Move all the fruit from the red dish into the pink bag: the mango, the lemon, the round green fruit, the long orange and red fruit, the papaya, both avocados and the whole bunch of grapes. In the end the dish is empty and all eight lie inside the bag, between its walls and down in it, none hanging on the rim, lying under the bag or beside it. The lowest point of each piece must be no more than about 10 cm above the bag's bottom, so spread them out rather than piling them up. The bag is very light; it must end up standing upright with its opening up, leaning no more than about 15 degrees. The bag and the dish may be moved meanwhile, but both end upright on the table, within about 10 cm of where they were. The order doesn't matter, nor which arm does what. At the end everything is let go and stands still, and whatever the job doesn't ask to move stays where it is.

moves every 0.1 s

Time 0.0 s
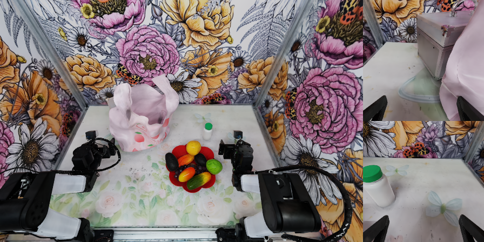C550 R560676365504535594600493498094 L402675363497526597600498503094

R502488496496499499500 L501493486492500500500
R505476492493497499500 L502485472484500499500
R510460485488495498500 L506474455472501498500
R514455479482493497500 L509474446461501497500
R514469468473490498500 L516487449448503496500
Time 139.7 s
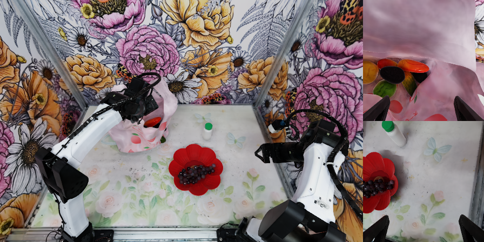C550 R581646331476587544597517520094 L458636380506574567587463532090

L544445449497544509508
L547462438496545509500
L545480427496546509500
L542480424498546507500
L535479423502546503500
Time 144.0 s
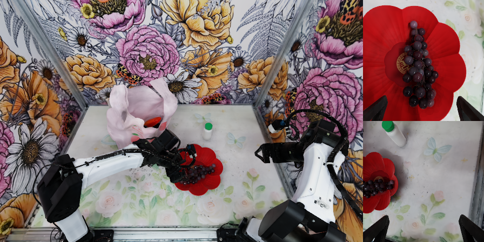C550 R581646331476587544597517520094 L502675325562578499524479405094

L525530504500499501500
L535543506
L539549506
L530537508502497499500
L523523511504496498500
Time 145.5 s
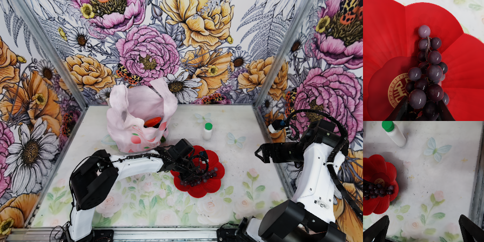C550 R581646331476587544597517520094 L516691327563577499524479405039

L499510501500499502462
L498510500500499503462
L496496500499499503490
L494482499499499503490
L489456501498496502490
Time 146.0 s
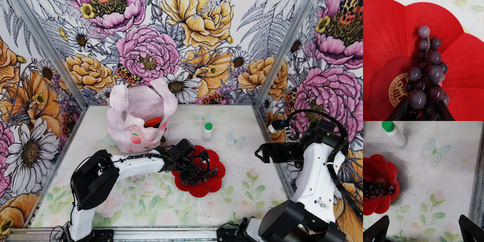C550 R581646331476587544597517520094 L516690327562579500525480405039

L485432504498493501490
L480407508498489497490
L476388511500486493490
L468382515500481491490
L461387517498478491490
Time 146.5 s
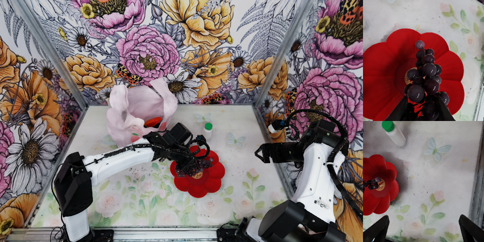C550 R581646331476587544597517520094 L511664331562578507539478411039

L456397516496475492490
L452405516494474493490
L449409518494472492490
L447410520494470491490
L444415526495468490490
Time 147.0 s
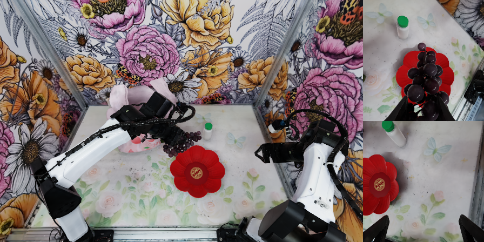C550 R581646331476587544597517520094 L496633342562575525565470431039

L442420531495467489490
L441439541495465489490
L443460549493464490490
L448487551492467491490
L454499551493469491490
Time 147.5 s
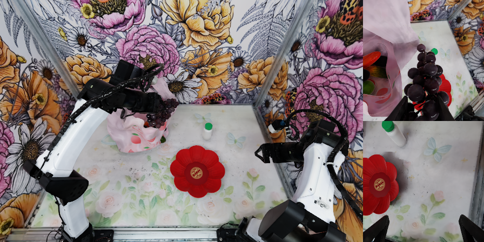C550 R581646331476587544597517520094 L476615363553569548585458467039

L462502541497475491490
L470498536501479491490
L483490523504487492490
L491481513506493493490
L496477506507497494490
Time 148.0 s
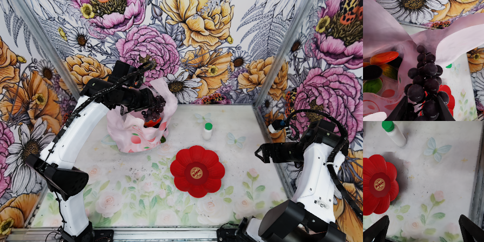C550 R581646331476587544597517520094 L468621372545571554588454487039

L497478503506498495490
L497479502506499495490
L496480502506499496490
L496481501506499496490
L496483499505499497490
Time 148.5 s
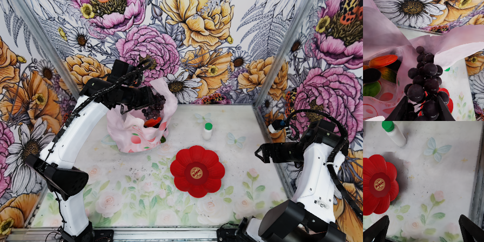C550 R581646331476587544597517520094 L468620374546568557587452488039

L497485497504500498490
L498487495503500498490
L498491496
L499496498
hold
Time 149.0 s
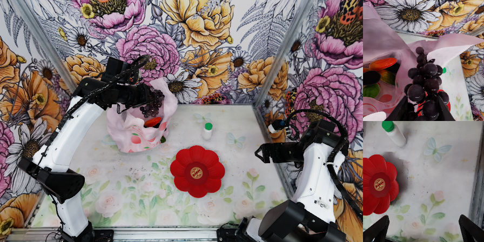C550 R581646331476587544597517520094 L467615373547565560586451486039

L501505501
L501505501
L501505501
L501505500
L501505500
L501505500
L501504500
L501503501
L501503501
L501502501
L501502501
L501502501
L494501506503505506490
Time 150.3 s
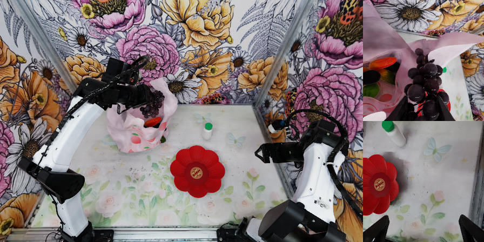C550 R581646331476587544597517520094 L467616373547565559586451486039

L487501511506511511490
L478508516511519519490
L472516517514526525490
L474525513515533530490
L479533511514538532490
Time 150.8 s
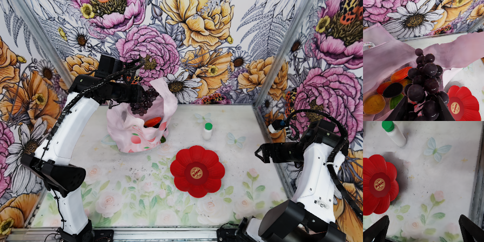C550 R581646331476587544597517520094 L457619381545568559589475462039

L487541507512542533490
L492545503510544532490
L495547498509547531490
L497547496508548529490
L500551493506549527490
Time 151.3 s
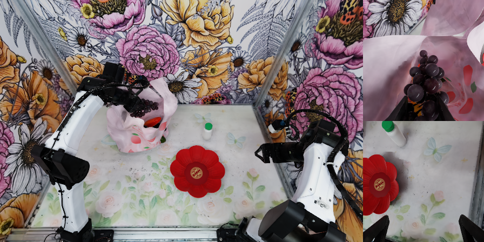C550 R581646331476587544597517520094 L452632384544577547566508425039

L502556491503549525490
L502562489496542520490
L501566487491534517490
L492555487488523511490
L484541486489514507490
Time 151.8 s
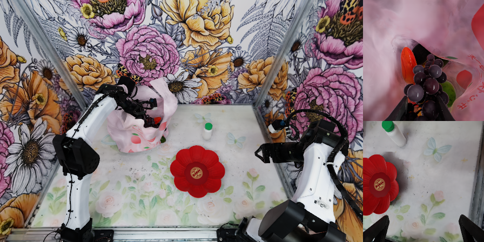C550 R581646331476587544597517520094 L452657384539589523523515404039

L482524486492508504490
L484514487494505502490
L490508487496504500490
L495502488498504499490
L498498489499504499490
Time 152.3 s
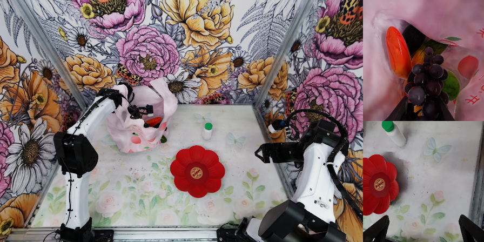C550 R581646331476587544597517520094 L445667382536592514518508402039

L501491490500503498490
L503486491501503498540
L503485491501503498540
L502485490501503498540
L502485490500503498518
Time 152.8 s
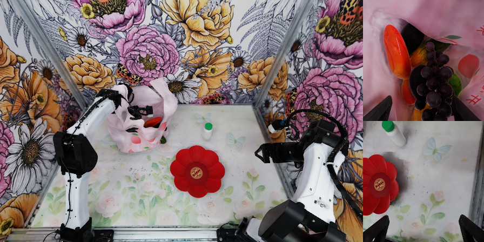C550 R581646331476587544597517520094 L445667382536592515517509402085

L502487491500502499514
L501493493499501499506
L501499495
L501502497
L500502498
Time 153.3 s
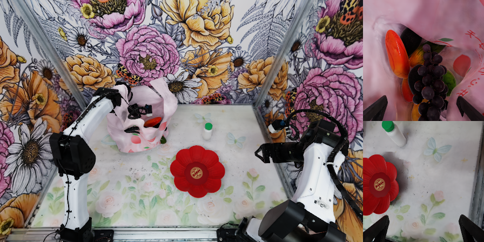C550 R581646331476587544597517520094 L446664380538591515516509402094

L500502499
hold
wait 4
L499486499502499499500
L498471497504499499500
L504446498507492495500
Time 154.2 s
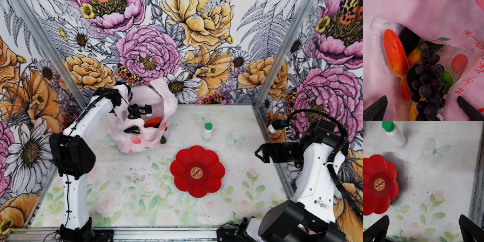C550 R581646331476587544597517520094 L445662380538591514516509402094

L511423500511485491500
L523419501510474486500
L534427500506466481500
L540441495500462477500
L538449496496459474500
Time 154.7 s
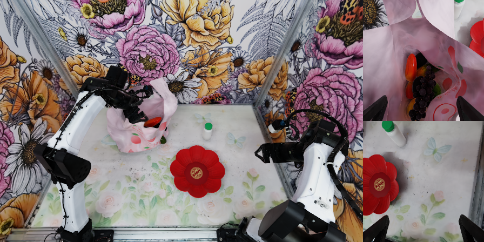C550 R581646331476587544597517520094 L456635376547581534546511412094

L531456492493457472500
L526460488492456470500
L525464484491457468500
L526463484492459466500
L525465488493462467500
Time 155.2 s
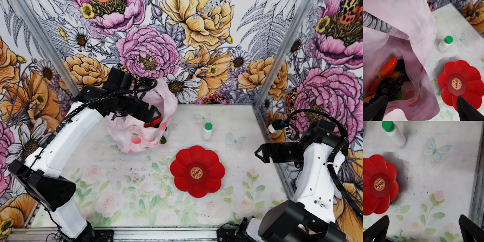C550 R581646331476587544597517520094 L468624363554571546578478442094

L522469492493466468500
L518474497494471471500
L514478500495475475500
L508482506498481482500
L504485511501487489500
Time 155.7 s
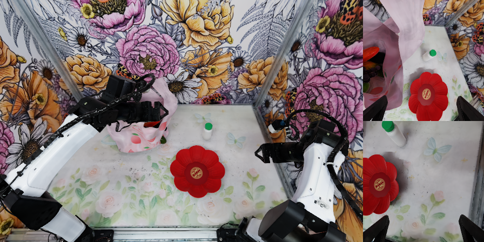C550 R581646331476587544597517520094 L475618356559561553580450468094

L501488513503491493500
L500491512504493496500
L500492511504494497500
L499493511505495498500
L500494509504496499500
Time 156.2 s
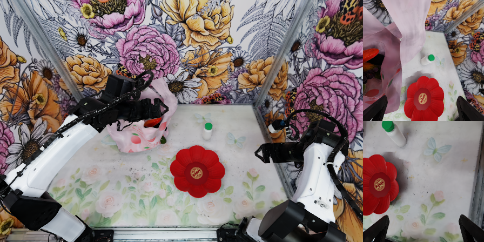C550 R581646331476587544597517520094 L475617358558558557580447472094

L500496506503498500500
L500497503
L501498501
hold
hold
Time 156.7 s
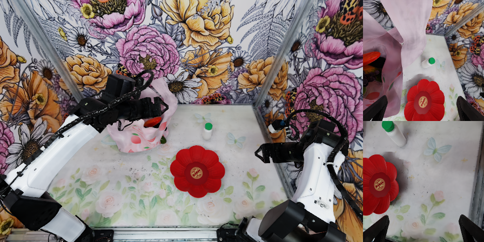C550 R581646331476587544597517520094 L475616360557557559581448472094

hold
hold
hold
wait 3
L500502500
L500503500
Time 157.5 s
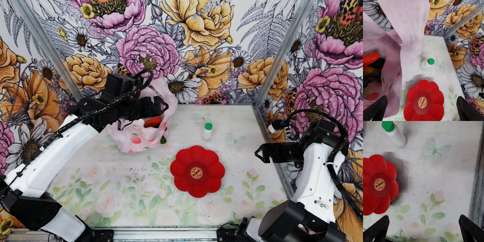C550 R581646331476587544597517520094 L475615360558556559580447472094

L500503500
L500503500
L500503500
L500503500
L500502500
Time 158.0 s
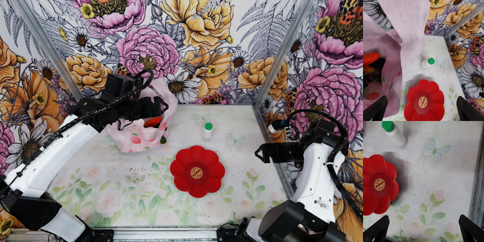C550 R581646331476587544597517520094 L475615360558556559580448472094

done
